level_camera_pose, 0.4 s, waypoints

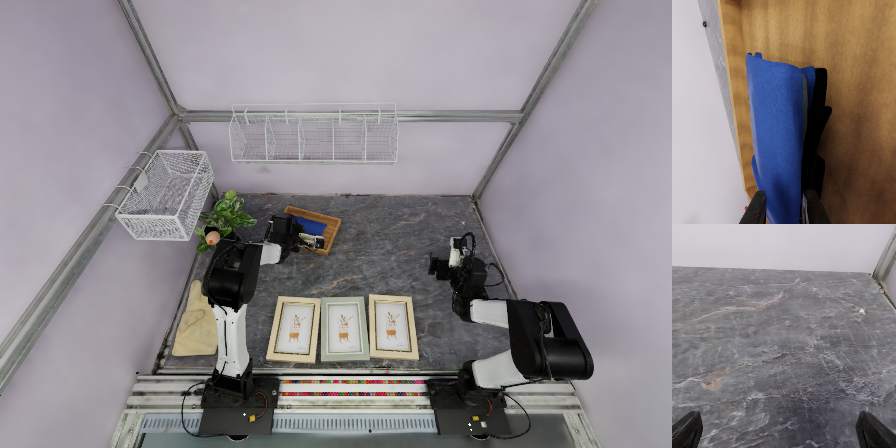R 379 783 494, 3 38 92, 100 -3 -3, 91. L -124 836 635, 25 59 76, -19 81 -56, 23. Camera 882, 1 78 63, 100 -1 0
R595696374503538592600497497091 L469709409525559576481581444023

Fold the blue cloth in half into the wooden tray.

L468703405524566571479575437030
